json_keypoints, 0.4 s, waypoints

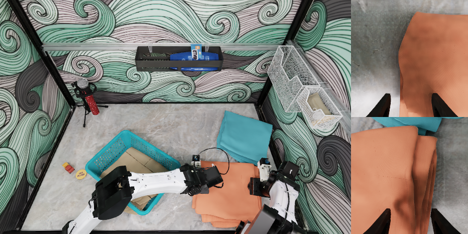R 203 -402 54, 41 5 -91, -10 -99 -10, 56. L 222 -153 44, 41 -15 -90, -9 -99 12, 56. Camera -125 -63 890, 65 0 -76, 0 -100 0
{"right": {"points": [154.6, -408.8, 163.9, 206.9, -364.6, 58.2, 199.6, -440.3, 50.6]}, "left": {"points": [172.0, -134.9, 152.0, 218.3, -190.3, 49.0, 225.1, -115.7, 39.6]}}

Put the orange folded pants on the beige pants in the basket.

{"right": {"points": [150.7, -405.3, 154.9, 200.1, -358.2, 49.1, 192.7, -433.4, 39.6]}, "left": {"points": [172.6, -136.7, 145.2, 219.2, -192.5, 42.4, 225.9, -117.6, 32.8]}}
